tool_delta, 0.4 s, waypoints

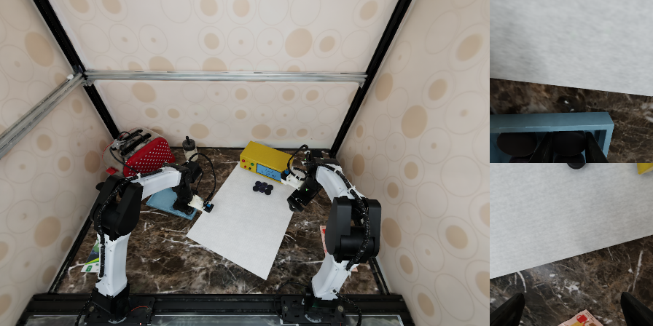R 231 737 466, -12 99 11, 69 0 72, 93. L -221 827 472, 0 100 -2, -32 -2 -95, 29. Camera 845, 1 74 67, 100 -2 0

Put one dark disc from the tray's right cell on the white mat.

R500500500500500500501 L503498473500500501494
